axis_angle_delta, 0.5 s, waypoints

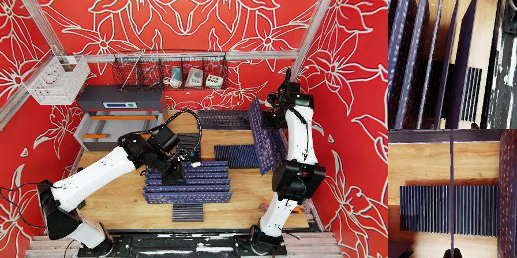R 404 -360 254, 39 16 -91, 1 -99 -17, 2. L 184 -12 224, -4 -51 -86, -98 -15 14, 27. Camera -125 -60 873, 64 1 -76, -1 -100 -2

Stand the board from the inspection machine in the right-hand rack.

right position: 0.9 -3.8 -5.5; rotation: -0.98 0.22 0.00 10.9; gripper: 0.0
left position: -1.7 -0.9 -2.5; rotation: 0.64 -0.49 -0.59 16.0; gripper: 2.8
